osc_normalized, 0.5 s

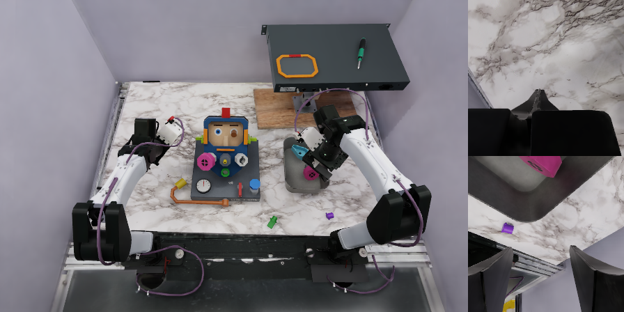R 238 -285 151, 11 -8 -99, 70 -70 13, 67. L 333 313 112, 63 -3 -78, -52 -76 -39, 0. Camera -164 42 956, 49 -1 -87, -1 -100 1

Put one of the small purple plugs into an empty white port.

[-0.181, -0.075, -0.020, 0.056, 0.074, -0.555, -0.51, 0.000, 0.000, 0.000, 0.000, 0.000, 0.000, 1.00]
